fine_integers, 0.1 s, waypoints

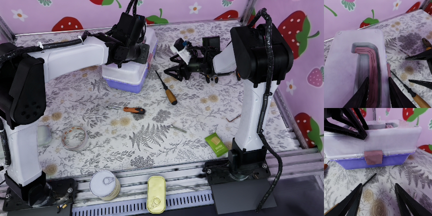R 429 -149 59, 42 82 -38, 88 -47 -2, 68. L 447 -36 130, 66 -28 -70, -42 -91 -3, 40. Camera -132 -45 697, 50 -6 -86, -12 -99 0
42885,-14909,5899,-19059,-11262,-12531,6791,44715,-3582,12986,27102,-6190,11437,3986

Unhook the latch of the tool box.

42562,-13518,5566,-18152,-11453,-12627,6840,44757,-3514,13177,27089,-6227,11547,3600
